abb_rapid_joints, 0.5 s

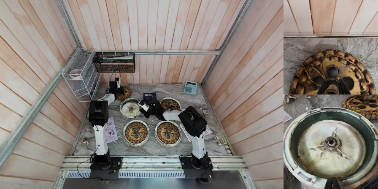R joints 38 117 65 19 -21 -13, 381 67 66, 39 76 -52, 89 -46 0, 0. L joints -2 126 90 3 7 -5, 609 256 96, 82 -16 -56, -10 -99 13, 15. Camera -138 49 907, 64 1 -77, 0 -100 -2
T_ROB_R: MoveAbsJ [38.3,117.0,64.6,19.3,-20.8,-13.4], vmax, fine, tool0;
T_ROB_R: g_MoveTo 0.0;
T_ROB_L: MoveAbsJ [-2.2,126.1,90.1,2.6,7.0,-4.7], vmax, fine, tool0;
T_ROB_L: g_MoveTo 14.6;

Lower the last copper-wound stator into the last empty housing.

T_ROB_R: MoveAbsJ [38.4,117.1,64.4,18.7,-20.3,-13.4], vmax, fine, tool0;
T_ROB_L: MoveAbsJ [-2.1,124.9,89.9,11.3,6.6,-4.4], vmax, fine, tool0;
T_ROB_L: g_MoveTo 0.0;
